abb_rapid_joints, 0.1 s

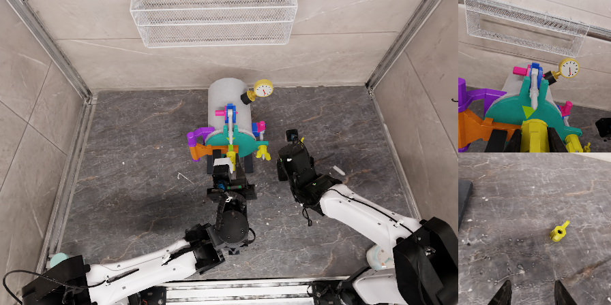R joints 29 91 48 -4 27 12, 385 -181 98, 74 -11 -66, 2 -98 18, 39. L joints -66 87 49 41 -66 -10, 292 14 287, 100 -2 0, -2 -98 22, 21. Camera 33 30 838, 45 -2 -89, -4 -100 0
T_ROB_R: MoveAbsJ [29.4,90.6,47.7,-4.1,27.2,12.4], vmax, fine, tool0;
T_ROB_R: g_MoveTo 38.9;
T_ROB_L: MoveAbsJ [-65.9,87.3,48.8,41.3,-66.0,-9.9], vmax, fine, tool0;
T_ROB_L: g_MoveTo 20.9;

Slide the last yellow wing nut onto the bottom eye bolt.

T_ROB_R: MoveAbsJ [27.8,94.7,53.3,-10.6,23.4,15.1], vmax, fine, tool0;
T_ROB_R: g_MoveTo 39.5;
T_ROB_L: g_MoveTo 10.1;
